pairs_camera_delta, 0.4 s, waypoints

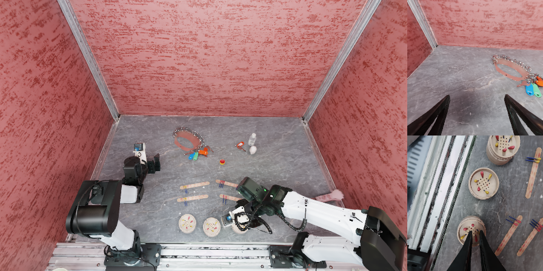R 133 330 775, -40 62 68, -33 -79 52, 12. L -261 97 928, 2 -48 87, 100 -3 -5, 92. Camera 882, 1 -63 -77

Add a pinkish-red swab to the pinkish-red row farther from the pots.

R: position x=+1 y=+24 z=+26 rotation rx=-0.2 ry=+0.4 rz=+0.0 grip=+1 | L: rotation rx=+0.1 ry=+0.0 rz=+0.0
